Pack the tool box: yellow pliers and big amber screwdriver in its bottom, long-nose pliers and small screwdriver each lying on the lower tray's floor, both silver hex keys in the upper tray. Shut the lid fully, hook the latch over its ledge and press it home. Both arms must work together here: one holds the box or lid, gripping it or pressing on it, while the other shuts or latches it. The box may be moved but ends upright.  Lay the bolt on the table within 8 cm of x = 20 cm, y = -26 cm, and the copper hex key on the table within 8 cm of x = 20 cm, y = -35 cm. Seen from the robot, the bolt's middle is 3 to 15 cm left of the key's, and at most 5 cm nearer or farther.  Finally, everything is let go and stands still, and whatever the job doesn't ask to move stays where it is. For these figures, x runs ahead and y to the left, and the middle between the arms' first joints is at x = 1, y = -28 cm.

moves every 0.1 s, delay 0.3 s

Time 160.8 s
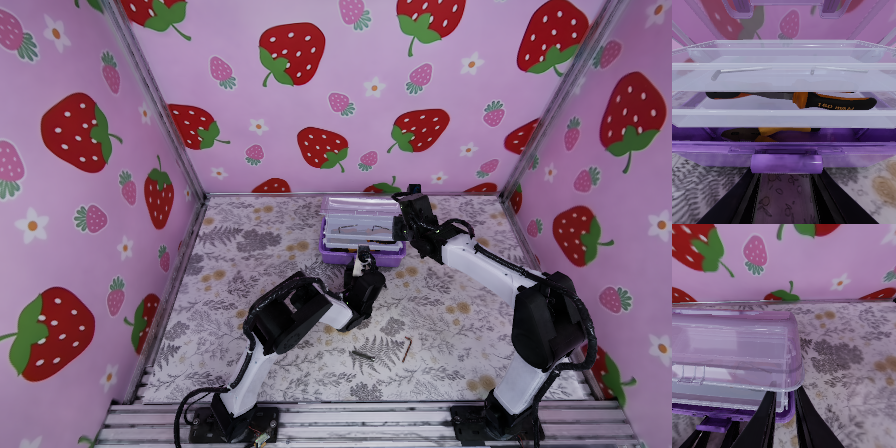C550 R549678398497562578600502502019 L519708385508530595600500492045

R487515488513471502488
R487514491514471503488
R485514492514473504493
R483513492513475505500
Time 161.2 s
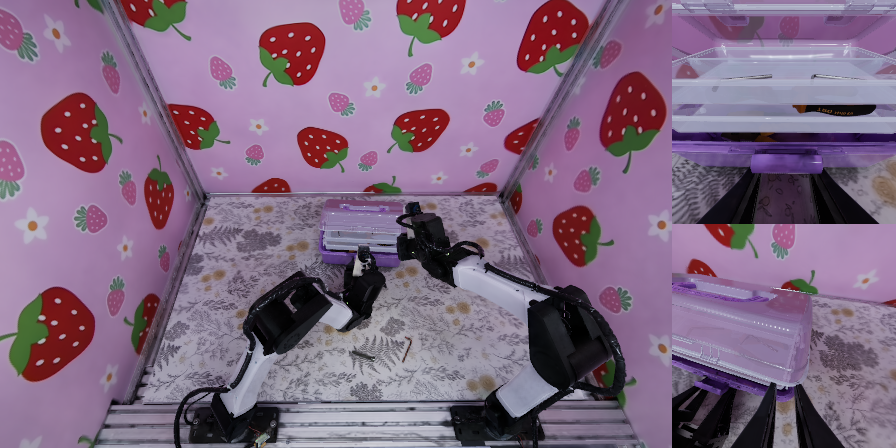C550 R549685390481559578597501523016 L519708385508530595600500492045

R484513493511481504500
R484516494509486503500
R485523493506489502500
R485529492504490502500
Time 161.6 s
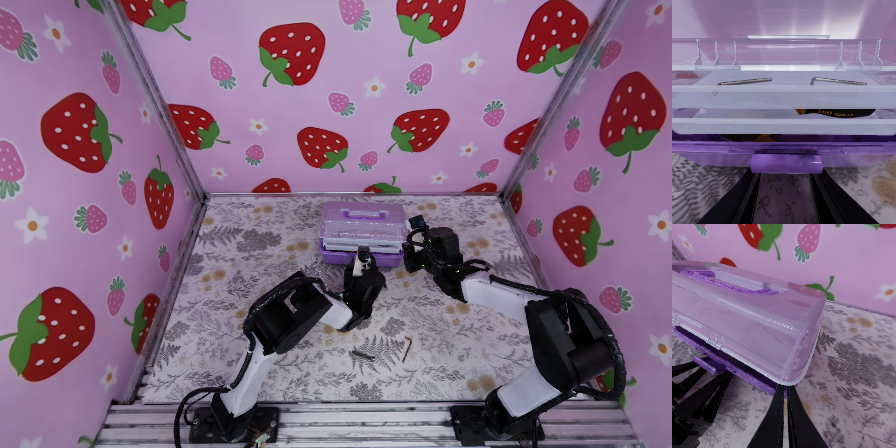C550 R550691387465551579591500541004 L519708385508530595600500492045

R487527485502491502500
R490521479502491502500
R493507473499491500500
R495495468496490497500
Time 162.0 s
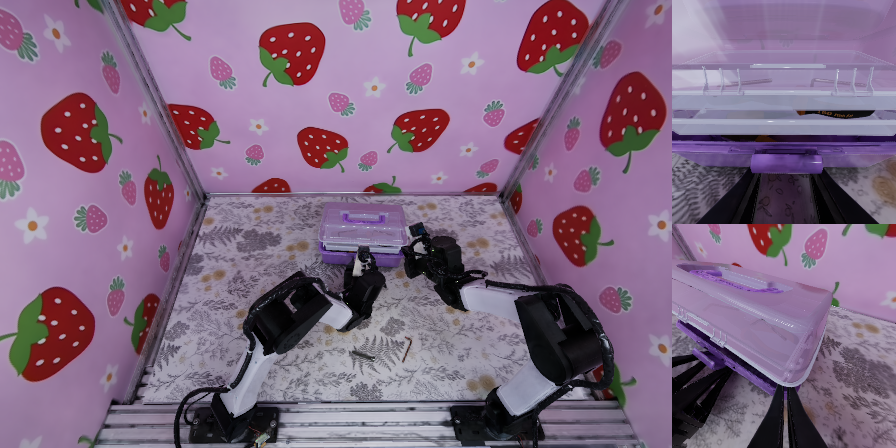C550 R549695387461545580590499545004 L519708385508530595600500492045

R496476474490489493500
R497470479483489488500
R497478485475489484500
R500489484469490481500
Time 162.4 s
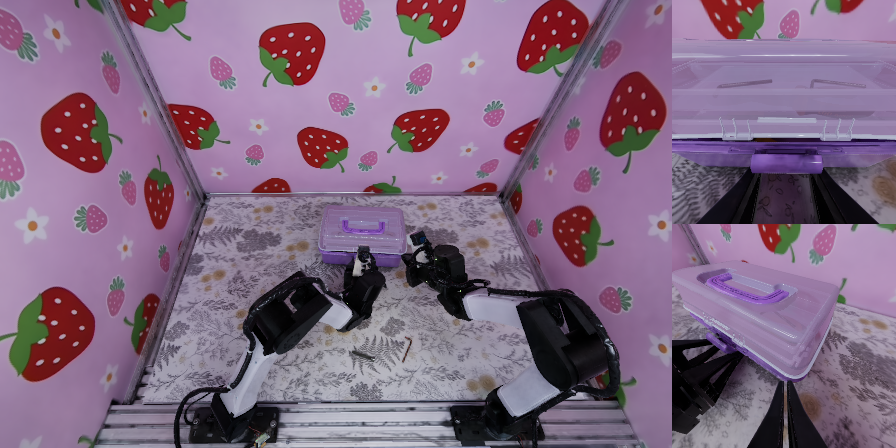C550 R549694381456544579587500549004 L519708385508530595600500492045

R502509485464492479500
R502522489461494478500
R501539502459497477500
R501548509459500476500
